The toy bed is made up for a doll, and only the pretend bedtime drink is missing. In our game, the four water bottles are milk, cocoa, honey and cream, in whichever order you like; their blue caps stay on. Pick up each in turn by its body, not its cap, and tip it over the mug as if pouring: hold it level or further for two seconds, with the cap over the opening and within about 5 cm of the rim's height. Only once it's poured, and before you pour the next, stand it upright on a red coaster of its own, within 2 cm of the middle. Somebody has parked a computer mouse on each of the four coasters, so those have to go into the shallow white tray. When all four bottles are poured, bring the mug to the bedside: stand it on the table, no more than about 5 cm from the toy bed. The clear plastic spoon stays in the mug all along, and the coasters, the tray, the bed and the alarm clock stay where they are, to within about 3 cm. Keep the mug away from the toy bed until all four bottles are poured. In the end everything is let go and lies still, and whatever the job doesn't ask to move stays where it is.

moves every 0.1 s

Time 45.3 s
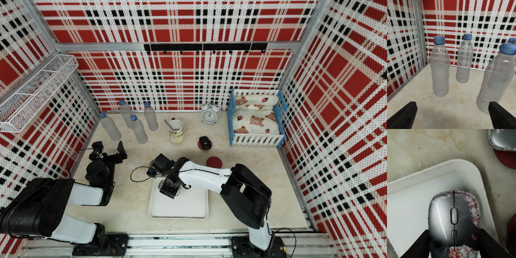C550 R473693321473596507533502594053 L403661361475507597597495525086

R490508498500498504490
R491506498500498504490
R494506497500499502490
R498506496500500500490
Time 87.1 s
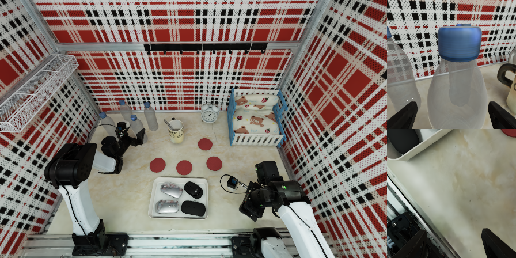C550 R552673299477596513553501585065 L426669394530506595595500470085

L506511509497500500500
L505512506496500500500
L505512504496500500500
L505511504497500500500
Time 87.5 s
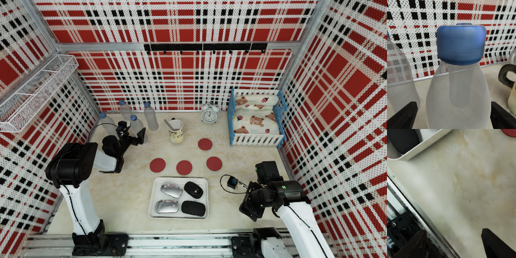C550 R552673299477596513553501585065 L426670395530507595595500470085

L505510504
L505510504
L504509503
L501507501
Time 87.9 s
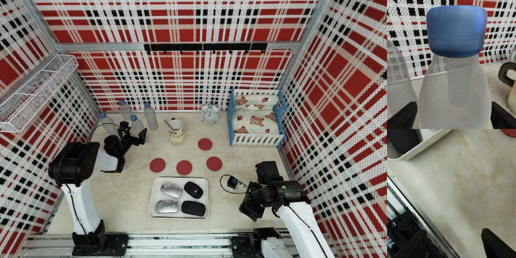C550 R552673299477596513553501585065 L427672396530508595595499470085

L500503501
hold
hold
hold
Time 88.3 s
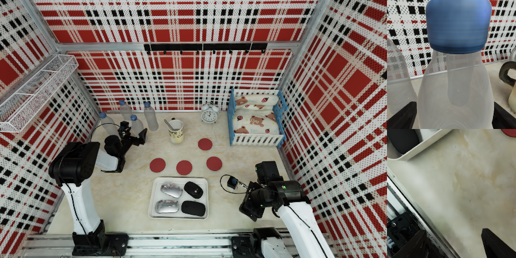C550 R552673299477596513553501585065 L427672396530509595595499470085

hold
hold
L500500500500500499460
L500500500500500499460
L500500500500500500460
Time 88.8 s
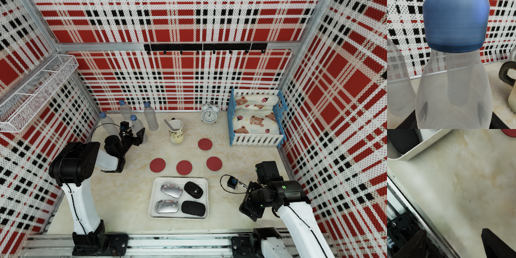C550 R552673299477596513553501585065 L427672396530509595595499470058

L500500500500500500460
L500500500500500500460
L500500500500500500460
L500501500498500500490
L500503499496500500490
L499500499494500499490
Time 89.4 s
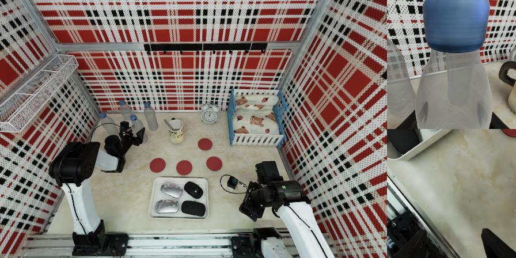C550 R552673299477596513553501585065 L427672396530509595595499470057

L499496498492500498490
L503489495486499492490
L507483492481499486490
L523476484475500476490
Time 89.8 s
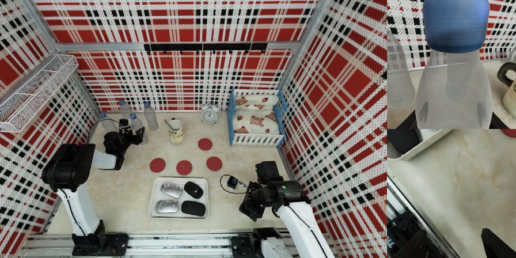C550 R552673299477596513553501585065 L428672395529521593595487473057

L538469478472501468490
L553458473472502461490
L559449472473501458490
L561446475473500456490
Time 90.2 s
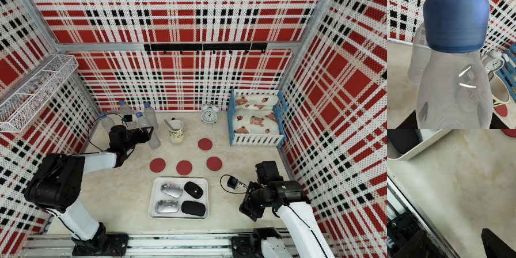C550 R552673299477596513553501585065 L443666388540535585586453478057

L561445478473498455490
L565448484473497454490
L569450488472496453490
L574452493472497452490
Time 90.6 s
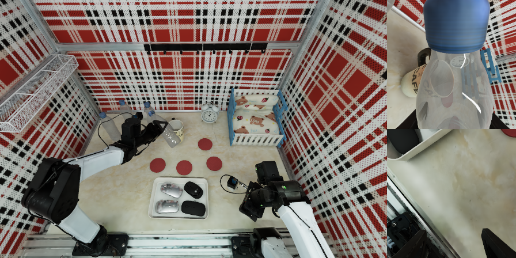C550 R552673299477596513553501585065 L469653382558538572554416501057

L576455497472497451490
L569469502472497453490
L561481503472498456490
L541493506478498465490
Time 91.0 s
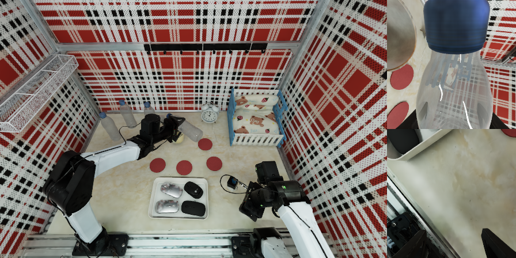C550 R552673299477596513553501585065 L490649381570533564521406526057

L528494509486497472490
L515492508494498481490
L509490506500499486490
L505484505504500490490
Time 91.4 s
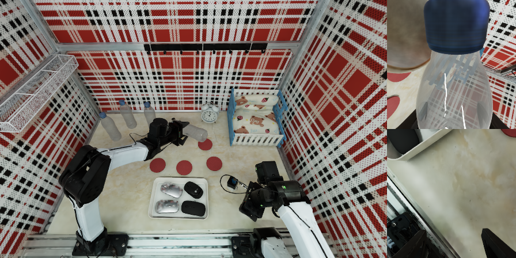C550 R552673299477596513553501585065 L496659383572534561504411545057

L504482503506501492490
L503481502506501493490
L503481501506501494490
L503482501506501494490
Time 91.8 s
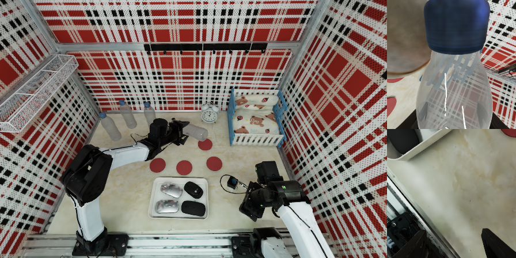C550 R552673299477596513553501585065 L497658383572532561502411545057

L502482500506502495490
L502482500506502495490
L502483500505502495490
L502484499505502496490
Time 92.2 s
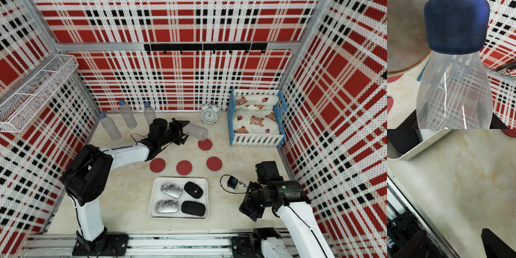C550 R552673299477596513553501585065 L497657384573529561500410543057

L501487499504501497490
L501490499503501498490
L500492500
L500493500
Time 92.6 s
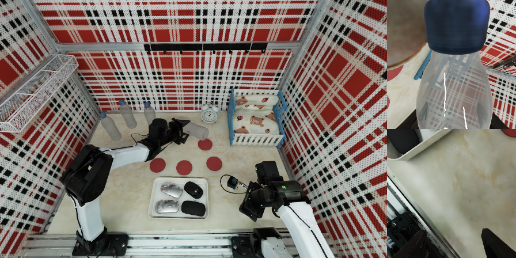C550 R552673299477596513553501585065 L498655383575527561499409541057

L500494499
L500495499
L499495500
L499495500
L499495500
L499496500
L499496500
L500496500
L500497499
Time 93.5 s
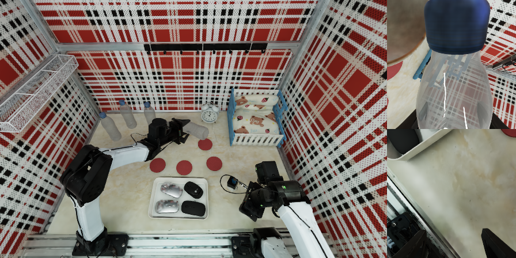C550 R552673299477596513553501585065 L498654383575526561499408540057

hold
hold
hold
hold
hold
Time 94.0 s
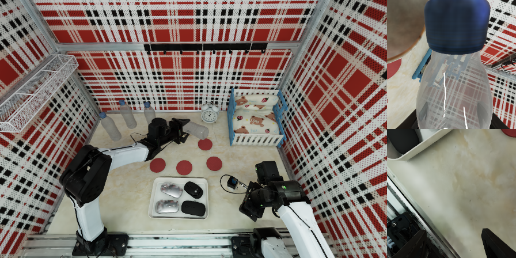C550 R552673299477596513553501585065 L498654383575525561499408540057

hold
hold
hold
hold
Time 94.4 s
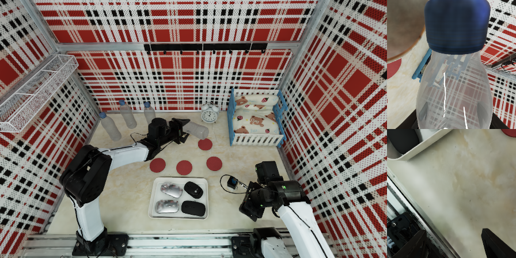C550 R552673299477596513553501585065 L498654383575525561499408540057

hold
hold
hold
hold
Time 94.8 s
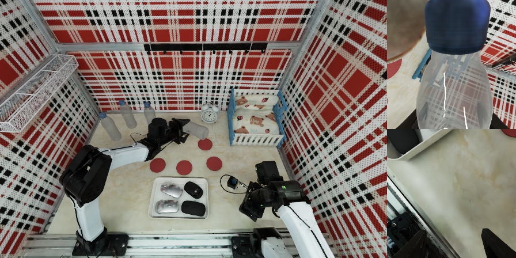C550 R552673299477596513553501585065 L498654383575526561499408540057

hold
hold
hold
hold
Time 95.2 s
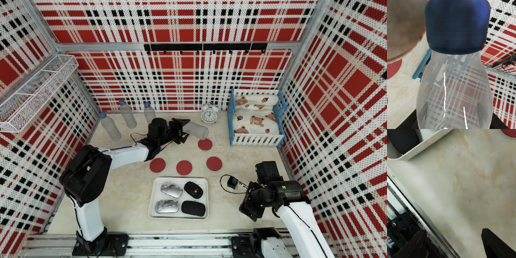C550 R552673299477596513553501585065 L498654383575526561499408540057

hold
hold
hold
hold
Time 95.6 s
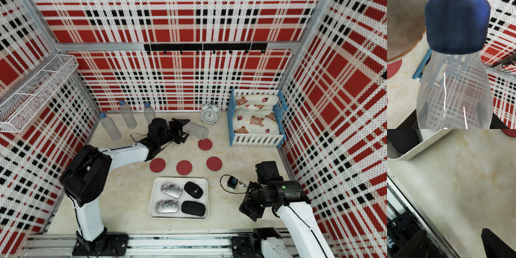C550 R552673299477596513553501585065 L498654383575526561499408540057

hold
hold
hold
hold
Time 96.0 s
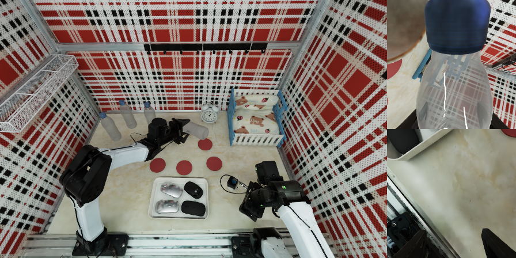C550 R552673299477596513553501585065 L498654383575526561499408540057

L498501501500499503490
L497502501501499505490
L500487503513499511490
L504470505527500516490
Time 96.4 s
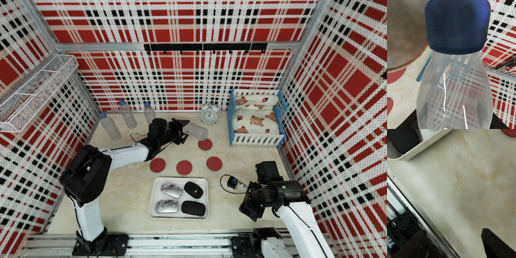C550 R552673299477596513553501585065 L497656383573529562502408540057

L513466504539504523490
L523467501546508527490
L527470504550509530490
L528474509552509531490
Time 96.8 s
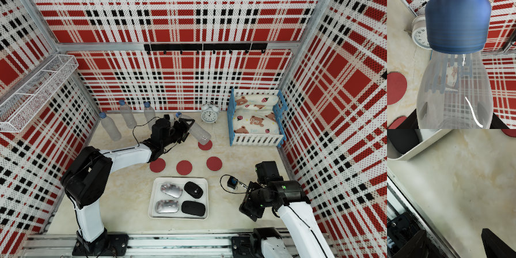C550 R552673299477596513553501585065 L502650382571524566531405501058

L526484513552508532490
L526496514551507534490
L526504512550507535490
L528503510551507535490
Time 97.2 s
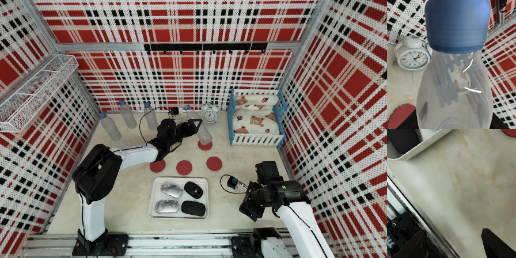C550 R552673299477596513553501585065 L509650385571517568557429458058

L529499509552508534490
L530498507553508533490
L530498506550508529490
L529499505547508526490
